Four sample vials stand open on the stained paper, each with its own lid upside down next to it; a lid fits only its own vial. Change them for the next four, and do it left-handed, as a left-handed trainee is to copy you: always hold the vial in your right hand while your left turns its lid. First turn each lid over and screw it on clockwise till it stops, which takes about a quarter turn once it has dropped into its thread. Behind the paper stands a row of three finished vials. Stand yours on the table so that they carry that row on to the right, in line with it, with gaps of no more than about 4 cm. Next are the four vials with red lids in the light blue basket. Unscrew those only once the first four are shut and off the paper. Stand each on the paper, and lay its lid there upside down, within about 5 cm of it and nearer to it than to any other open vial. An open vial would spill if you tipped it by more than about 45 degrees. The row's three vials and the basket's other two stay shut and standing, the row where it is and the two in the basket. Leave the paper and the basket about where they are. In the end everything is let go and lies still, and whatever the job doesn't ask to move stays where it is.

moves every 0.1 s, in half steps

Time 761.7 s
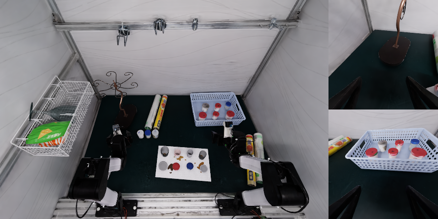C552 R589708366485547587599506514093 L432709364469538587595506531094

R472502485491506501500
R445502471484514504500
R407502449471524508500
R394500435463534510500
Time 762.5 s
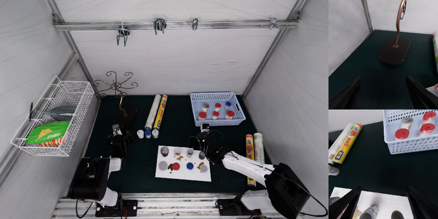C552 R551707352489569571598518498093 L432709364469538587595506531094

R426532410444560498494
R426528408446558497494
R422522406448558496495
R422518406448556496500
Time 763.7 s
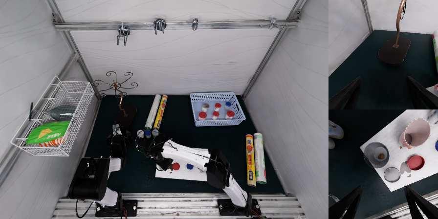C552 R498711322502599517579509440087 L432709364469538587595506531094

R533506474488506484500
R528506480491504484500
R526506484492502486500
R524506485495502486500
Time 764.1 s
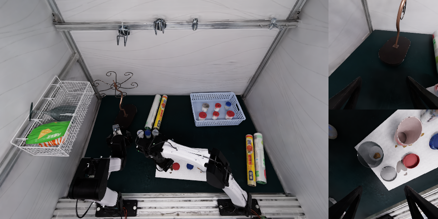C552 R500711321505599514578505438087 L432709364469538587595506531094

R521506488496500488500
R514504492497500492500
R509502496498500494500
R504500499
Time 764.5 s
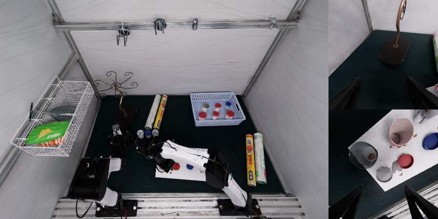C552 R502711319509599512578500438087 L432709364469538587595506531094

hold
hold
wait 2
R501518504
R500536507503498500500
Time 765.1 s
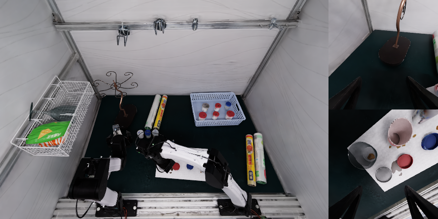C552 R502712319510599512578500438087 L432709364469538587595506531094

R501558509
R500572510
R497566512
R493558515505498504500
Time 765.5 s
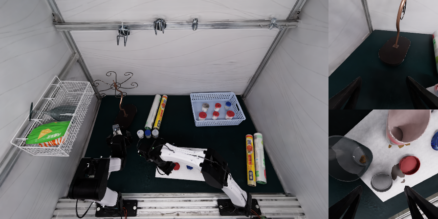C552 R503721319511599511578498438087 L432709364469538587595506531094

R492542513505498504500
R494532512505498504500
R498520511
R503516510
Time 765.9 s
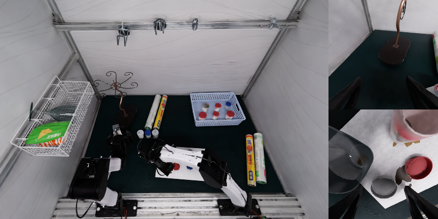C552 R502725319509599512578500437087 L432709364469538587595506531094

R503512510
R504510509
R506510508
R506510508
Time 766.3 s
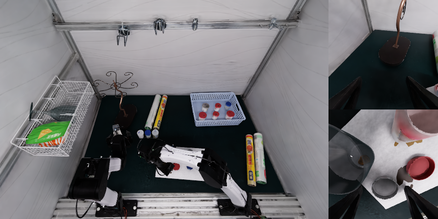C552 R502725319509599512578501438087 L432709364469538587595506531094

R505510506
R504506505
R501504502
hold
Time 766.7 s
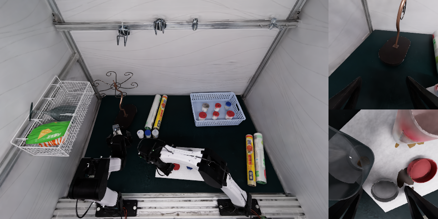C552 R502726320509599513579501439087 L432709364469538587595506531094

hold
hold
R500500500500500500460
R500500500500500500460
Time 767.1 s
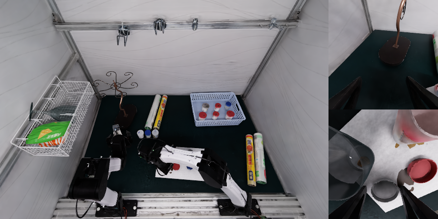C552 R502726320509599514579501439061 L432709364469538587595506531094

R500500500498500501475
R500500500498502501491
R500500500498502501492
R500500500498502501492
R502478499
R502456499
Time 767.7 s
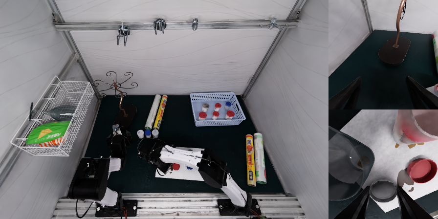C552 R502726320509599513579501439053 L432709364469538587595506531094

R503422498 L529490489505520496500
R502390499500500503490 L560478477508540494500
R506382505505492524490 L601458459516570491500
R515384511509482543490 L632436454523592488500
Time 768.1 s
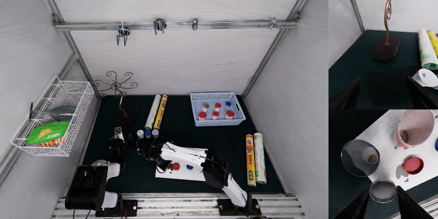C552 R503716321506599514580503440053 L440707359488536592599501513094

R522394521515470568490 L653430449527606486500
R501396536520460594490 L662434445527612486500
R480404544527452609490 L668438439524616485500
R458404548532446617490 L670438432524620485500
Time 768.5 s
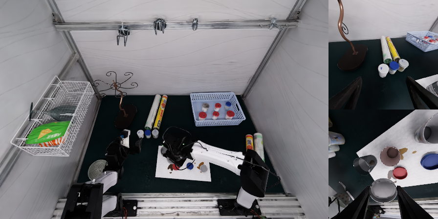C552 R515708324472594517580533450053 L462698352538525589592493462094

R446398549536442622490 L669434423528620485500
R442384546541438626490 L669426420530620483500
R445370544545436628490 L665420421533618484500
R451358538549436630490 L656410422536616482500
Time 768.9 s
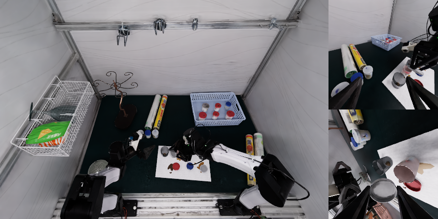C552 R516705332427567516560573467053 L486692342582512556557490419094

R458350530552434630490 L618422435533592484500
R466346522554434626490 L584438445527570486500
R474362509549442605490 L546456462519542492500
R484372494545450586490 L524470475514526495500
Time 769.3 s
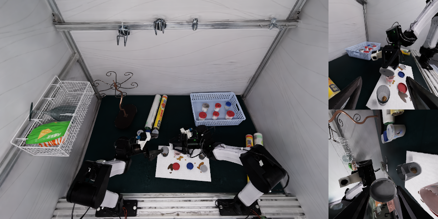C552 R512697340403523507522596484053 L498685336596502528528497404094

R490386483538462564490 L511478487509514496500
R495402476534472544490 L508484494506510498500
R497420472528480529490 L506486498503506498500
R499440478523484518490 L507488500
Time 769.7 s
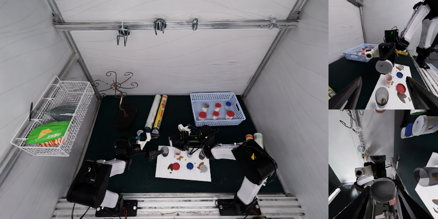C552 R511689339400504499504600495053 L499683335597501524524499403094

R499458481517488513490 L506492501
R499466486514490509490 L504496499
R499470488511492509490
R500476493509496506490
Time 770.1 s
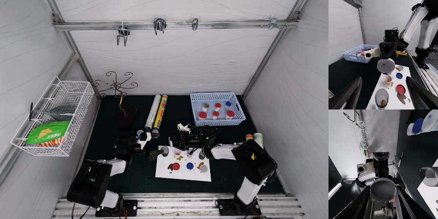C552 R511686338400501495501600499053 L500683335597500523523500403094

R500482497507498503490
R500488500
R498490501
R500492503
